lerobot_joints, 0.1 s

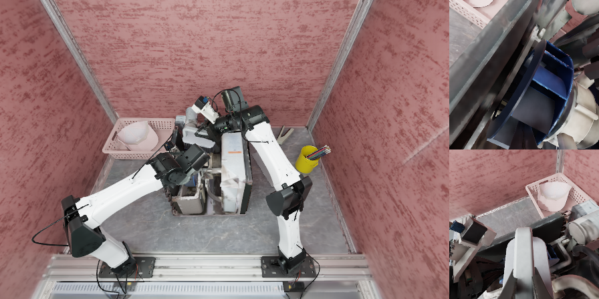R joints 28 116 136 -64 -42 -18, 376 27 353, 16 84 -52, 93 -30 -21, 15. L joints -51 92 89 -62 -34 -77, 307 77 233, 65 8 -75, 45 -84 30, 0. Camera -121 -68 885, 62 0 -79, 0 -100 0
{"right_j1.pos": 28.1, "right_j2.pos": 115.6, "right_j3.pos": 136.3, "right_j4.pos": -63.9, "right_j5.pos": -42.5, "right_j6.pos": -18.3, "right_grip.pos": 17, "left_j1.pos": -50.8, "left_j2.pos": 91.8, "left_j3.pos": 89.4, "left_j4.pos": -61.6, "left_j5.pos": -34.2, "left_j6.pos": -77.4, "left_grip.pos": 0}

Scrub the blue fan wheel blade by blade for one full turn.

{"right_j1.pos": 28.3, "right_j2.pos": 117.2, "right_j3.pos": 135.4, "right_j4.pos": -64.1, "right_j5.pos": -42.4, "right_j6.pos": -19.0, "right_grip.pos": 0, "left_j1.pos": -51.3, "left_j2.pos": 90.7, "left_j3.pos": 88.1, "left_j4.pos": -61.3, "left_j5.pos": -34.2, "left_j6.pos": -77.4, "left_grip.pos": 0}
